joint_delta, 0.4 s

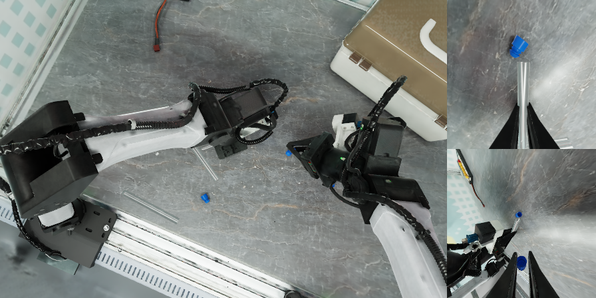R joints 18 95 55 -23 -38 45, 317 -101 92, 16 68 -72, -26 -67 -69, 14. L joints -42 115 74 -38 1 5, 300 39 14, 12 -13 -98, -72 -70 0, 13. Camera 155 -5 751, 15 7 -99, 39 -92 0

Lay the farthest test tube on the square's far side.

R547471402724545690486 L507450555393520500487
